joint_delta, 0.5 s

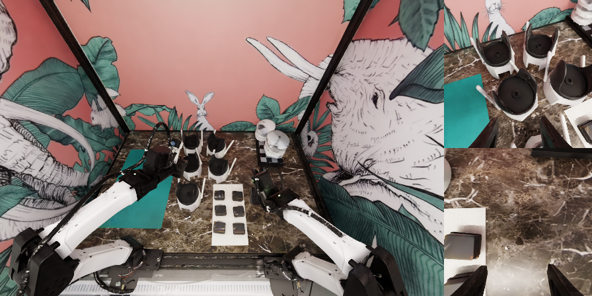R joints 31 69 43 -36 15 24, 263 -195 97, 52 0 -86, 4 -100 3, 67. L joints -25 70 52 -19 -8 -3, 348 166 201, 77 -22 -60, -30 -95 -3, 47. Camera -56 -34 795, 64 3 -77, 6 -100 1

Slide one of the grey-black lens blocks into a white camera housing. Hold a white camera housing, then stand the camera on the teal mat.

R600541594309467629499 L407600628403463438499
